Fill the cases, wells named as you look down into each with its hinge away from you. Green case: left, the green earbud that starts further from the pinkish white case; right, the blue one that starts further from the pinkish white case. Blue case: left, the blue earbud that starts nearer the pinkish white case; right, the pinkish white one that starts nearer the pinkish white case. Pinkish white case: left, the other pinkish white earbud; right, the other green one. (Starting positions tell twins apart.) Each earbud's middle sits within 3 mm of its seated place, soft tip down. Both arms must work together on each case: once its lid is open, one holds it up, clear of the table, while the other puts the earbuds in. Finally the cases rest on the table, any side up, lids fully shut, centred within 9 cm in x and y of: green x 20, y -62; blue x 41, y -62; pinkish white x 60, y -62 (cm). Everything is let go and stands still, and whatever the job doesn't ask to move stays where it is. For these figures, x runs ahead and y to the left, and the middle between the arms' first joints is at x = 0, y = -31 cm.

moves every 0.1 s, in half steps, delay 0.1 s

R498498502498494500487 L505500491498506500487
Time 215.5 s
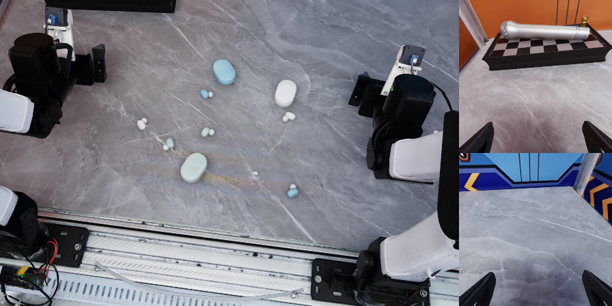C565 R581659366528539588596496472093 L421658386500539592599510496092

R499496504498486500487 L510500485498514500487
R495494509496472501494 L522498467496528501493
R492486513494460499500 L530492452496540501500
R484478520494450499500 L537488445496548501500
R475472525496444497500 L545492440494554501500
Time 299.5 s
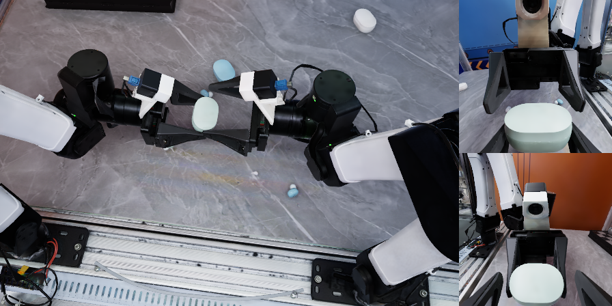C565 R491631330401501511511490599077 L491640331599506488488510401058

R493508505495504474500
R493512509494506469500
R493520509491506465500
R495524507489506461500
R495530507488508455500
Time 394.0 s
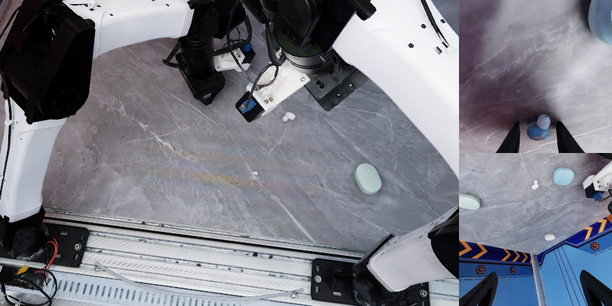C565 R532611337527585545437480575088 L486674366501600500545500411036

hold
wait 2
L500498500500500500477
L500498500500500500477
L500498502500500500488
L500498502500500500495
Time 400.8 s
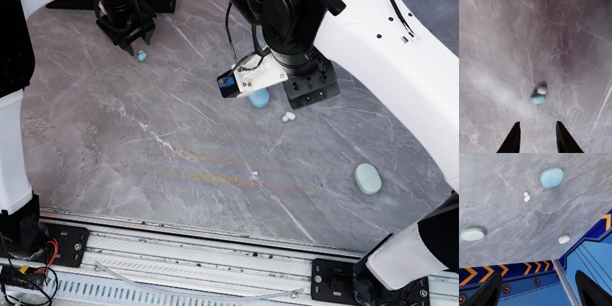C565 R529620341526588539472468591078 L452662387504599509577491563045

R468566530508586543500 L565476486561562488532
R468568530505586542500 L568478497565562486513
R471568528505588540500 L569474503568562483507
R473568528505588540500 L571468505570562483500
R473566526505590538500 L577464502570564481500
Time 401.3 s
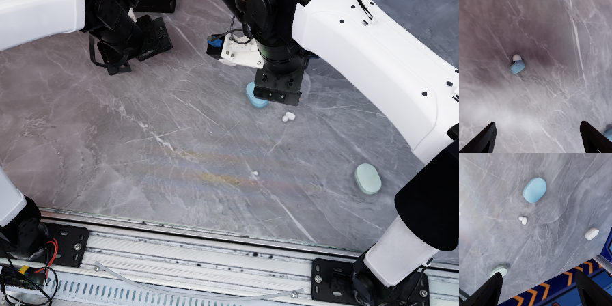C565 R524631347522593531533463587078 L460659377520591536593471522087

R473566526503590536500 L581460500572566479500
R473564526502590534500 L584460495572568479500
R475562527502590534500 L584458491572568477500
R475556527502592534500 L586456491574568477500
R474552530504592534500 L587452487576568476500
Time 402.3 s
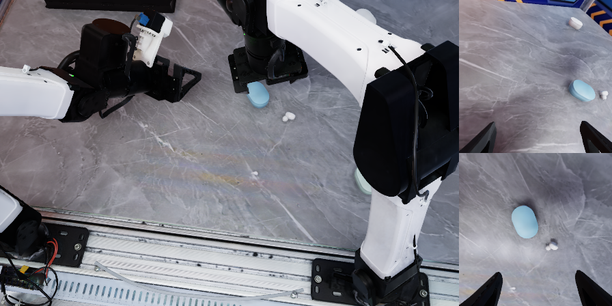C565 R518650356513598514599486507078 L479656369570548553569471434087

R479546527497594525500 L577470454574572477500
R481544525497594523500 L574468450576572476500
R481544525497594521500 L572468445577572474500
R483542522494594519500 L560470446568562477500
R483542522494594517500 L548470452558552479500
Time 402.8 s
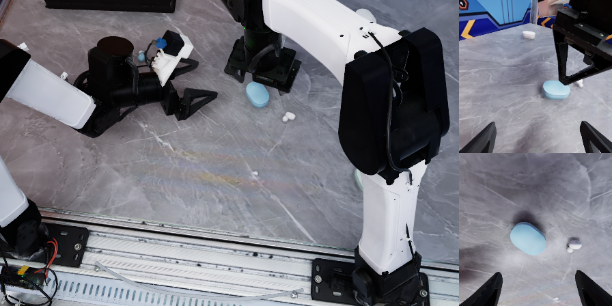C565 R516657360506600507589498454078 L490659363590527535538493408087

R485540522492594517500 L535462461544538482500
R488538520490594515500 L527462472532526484500
R490530517492578513500 L519470477523518489500
R492524513491564509500 L516480480517514492500
R493518505493542505500 L514486480513512492500
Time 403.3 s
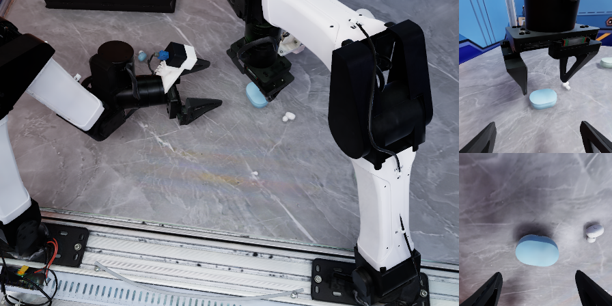C565 R514661363500600503555502417078 L493656361594518527527504404087

R494516501494526503500 L514488480511512493500
R499518496494514501500 L512490484509510495500
R501518496494508499500 L507492489507506495500
R501518496494506499500 L503494496506502497500
R502518498494504497500
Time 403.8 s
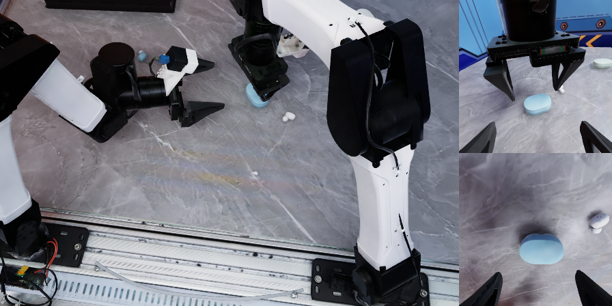C565 R513661364498600503547503412078 L494654359596514523522509403087

R504518498494504497500
R502512498 L498504500
R502502498 L498506500
R502496498 L498506500
R500496500 L498506500
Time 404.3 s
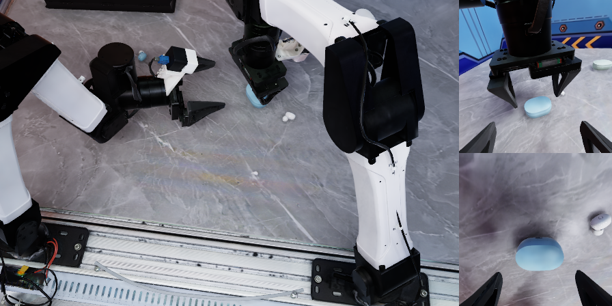C565 R514664364499600500545500411078 L495654359596513523522510403087

L498504500
L498504500
L498504500
L498504500
L498504500
R504508501 L498504500
R508516503502498500500 L498504500
R508524503
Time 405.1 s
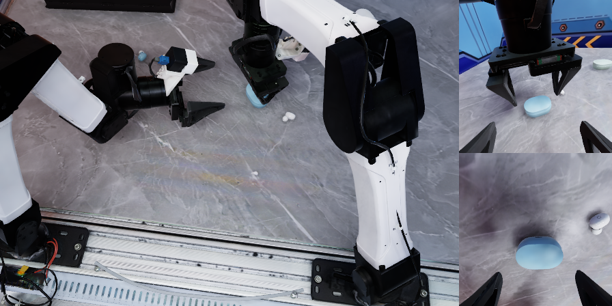C565 R514664364499600500545500411078 L494654359596514523522509403087

R508530503
R504528503
R503526506
R502526504
R502526502
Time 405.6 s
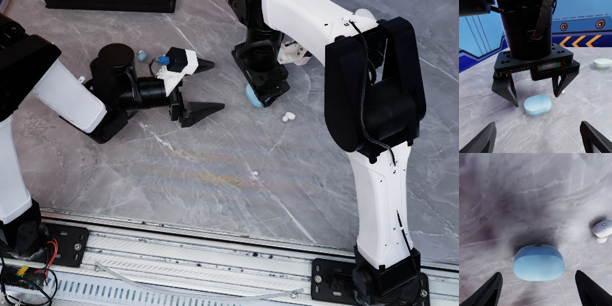C565 R515667364499600500544501410078 L494655359596514523522509403087

R502526502
R502524500
R502520500
R504516499
R504514499
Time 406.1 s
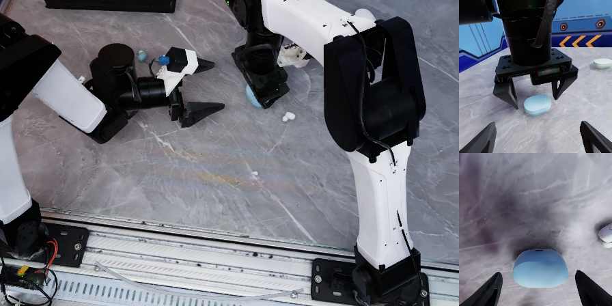C565 R515669364499600501544501410078 L494655359596514523522509403087

R504514499
R502512500
R502508500
hold
hold
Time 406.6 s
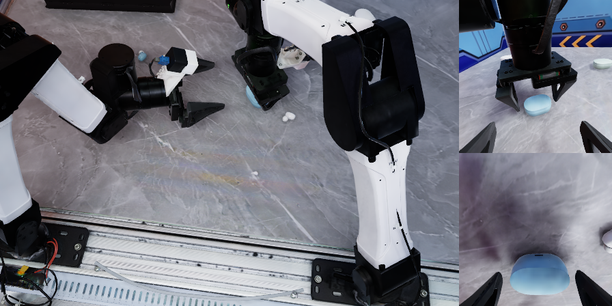C565 R515671364499600500546501411078 L494655359596514523522509403087

hold
hold
R500498500500500500475
R500498500500500500475
R500498500500500500488
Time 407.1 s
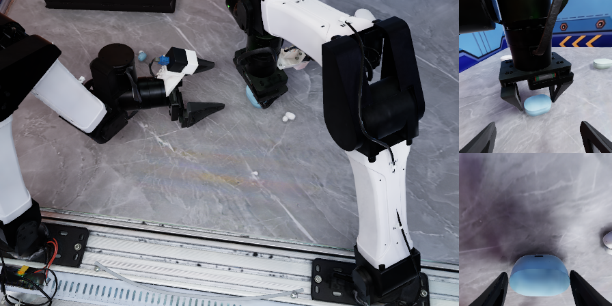C565 R515671364499600500546501411059 L494655359596514523522509403087

R500498500500500500495
R500498500500500500495
R500498500500500500495
R500484500500500500505
R502470500
R494446499499504506500
R488424500502508512500
R473418497501516524500
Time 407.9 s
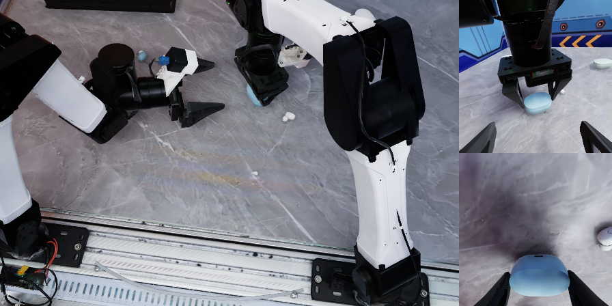C565 R515667365499600500545501411059 L494655359596514523522509403087

R461418491498524534500
R450414488499532542500
R444410491502534548500
R455424496503526538500
R461436497502522534500 L499496508502502498500
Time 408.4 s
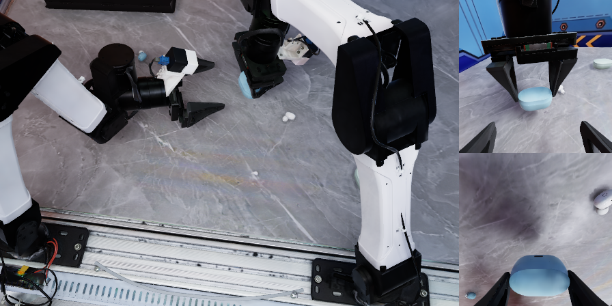C565 R509658363481598500532506405059 L494655359596514523522509403087

R466450498502520528500 L498492514503502496500
R471460498503516522500 L510492519505502495500
R478462499504510518500 L521492522505502495500
R484462500506506513500 L525490521507502495500
R486464500505504511500 L526490517505502495500
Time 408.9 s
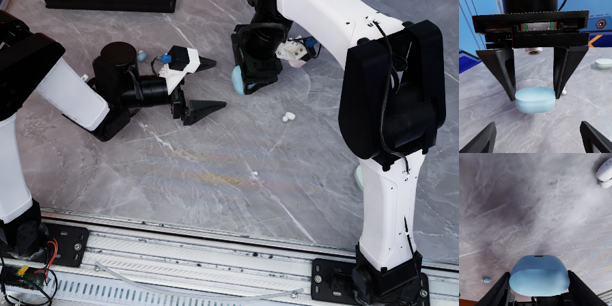C565 R507656363474597500524507403059 L496655361596513523522510403087

R488466500505504511500 L520492514505500495500
R488466500505504511500 L522494511
R490470499505504509500 L524494511
R492480501503502506500 L526494511
R496494501 L524492511
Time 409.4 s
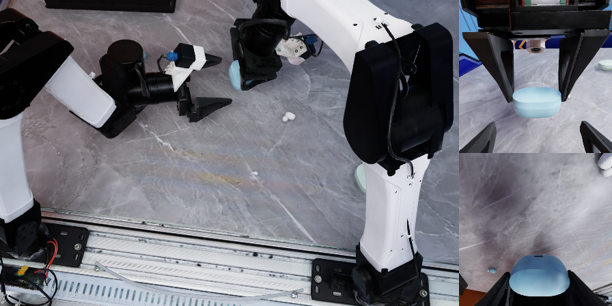C565 R506651363470595504522511403059 L499655362597512523522511403087

R498504500 L517494510
R500504500 L511494509
R500506500 L509496509
R500504500 L509496507
R500504502 L509496507
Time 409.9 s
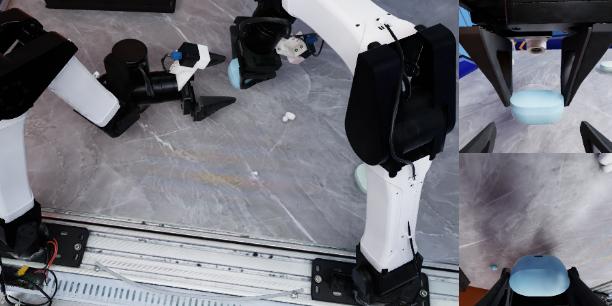C565 R505651363469595503522511403059 L500655363597512523522511403087

R500504502 L507494505
R500504500 L504494503
R500504502 L502496502
R500504500
R500504500
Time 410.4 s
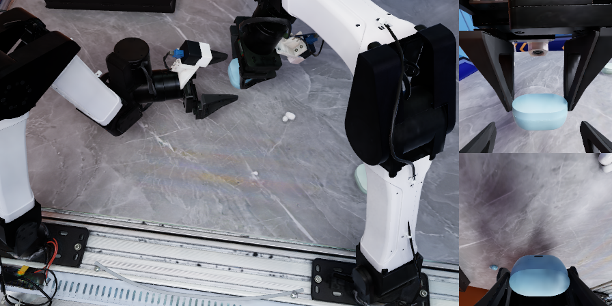C565 R505651363469595504522511403059 L501654363597511523522512403087

R500506500
R500506500
R500506500
hold
hold
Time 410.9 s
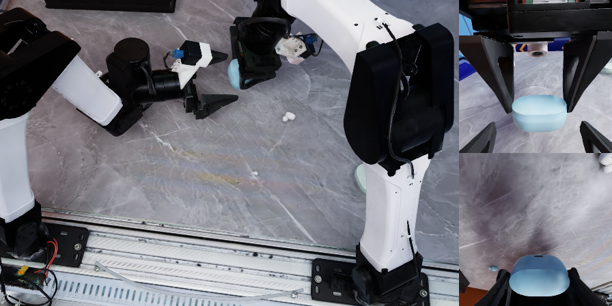C565 R505652363469595503522510403059 L501654363597511523522512403087

hold
L502502500
L506502501
L512504502
L519504504502500500500
L521506503
L521506503502500498500
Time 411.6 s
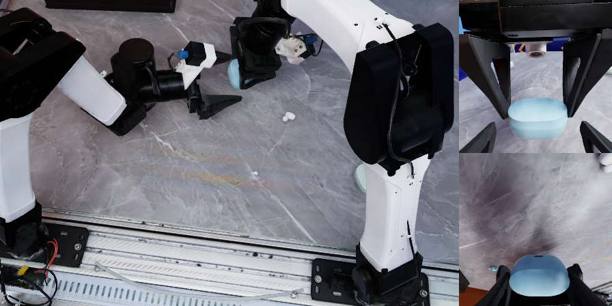C565 R505652363469595503522510403059 L504655363597511522521512403087

L515504504
L511502505
L504498503
L502496504
hold
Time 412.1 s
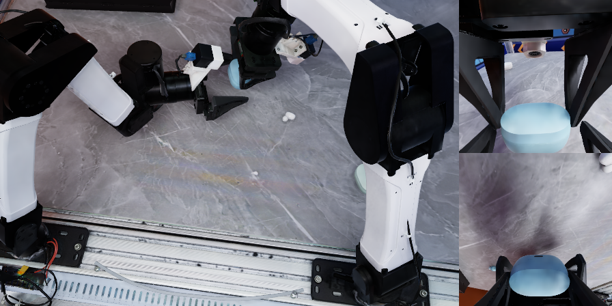C565 R505652363469595503522510403059 L506656364597510522521512403087

hold
hold
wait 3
L500500500502500500460
L500500500502500500460
L500500500502500500477
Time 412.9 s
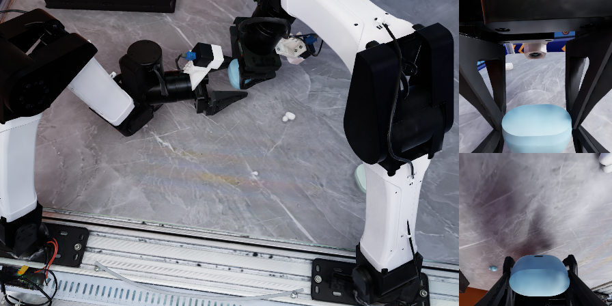C565 R505652363469595503522510403059 L506656364597509523522513403058

L500500500500500500488
L500500500500500500488
L500500500500500500488
R500498502499500506500
R502498502498498512500
R502496502495496525500
R504494501495494537500
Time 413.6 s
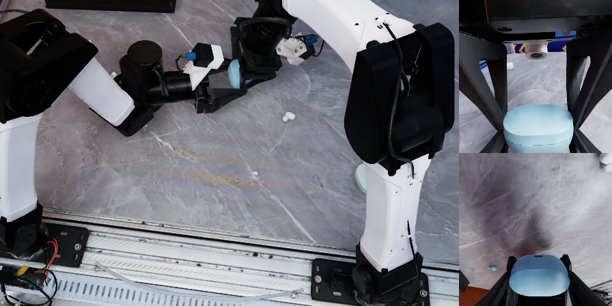C565 R505652363465594501522509403059 L506656364597510523522512403058

R504488501493494543500 L500494500
R504484499494494547500 L500490500
R504478501496492547500 L500484502505500495490
R504478501496492549500 L498484502505500495490
R506480501496492547500 L498484502505500495490
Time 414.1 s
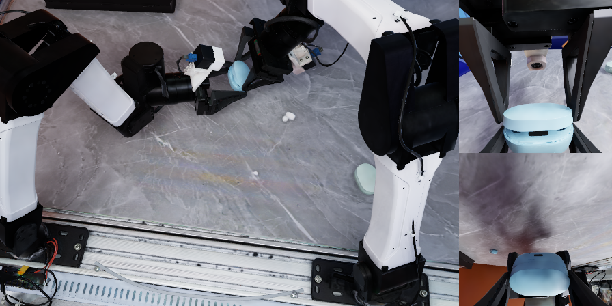C565 R506652363440580493522508403059 L506657364597511523522512403058

R506484501494492547500 L500490500
R504490501495492539500 L500494498
R504498501496494533500
R504502499497496521500
R502502500500496512500 L500504498
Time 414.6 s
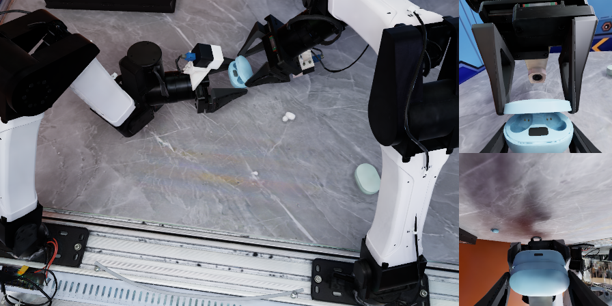C565 R507649363424564489522510403059 L506655364597508523522514403058

R502502502501498506500 L500504498
hold
L500504498
R502504500 L500504498
R500504500501498504519 L500504498
R500504502500498502519 L500504498
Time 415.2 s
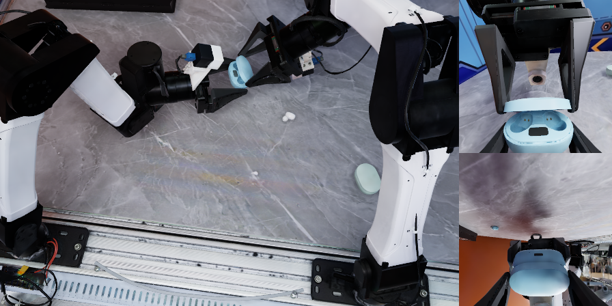C565 R507649363422562489522511403066 L506655364597508523522514403058

R500502500500498502511
hold
R498494496
R498494496
R498494498
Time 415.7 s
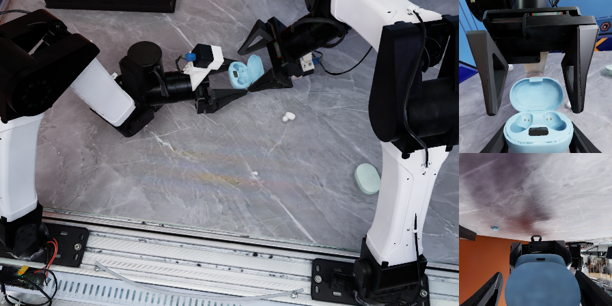C565 R508651364422562489523511403077 L506656364597508522521513403058

R498494498
R498496498
R500496498
R500496498
R500496498
hold
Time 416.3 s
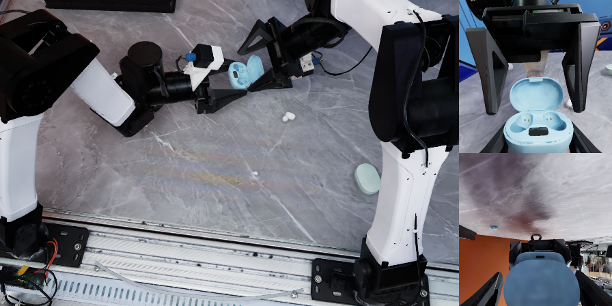C565 R507650363422561488523511403077 L506656364597509522521513403058

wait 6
R510484503
R521472503
R539452503502500498500
R557442503
R550452496
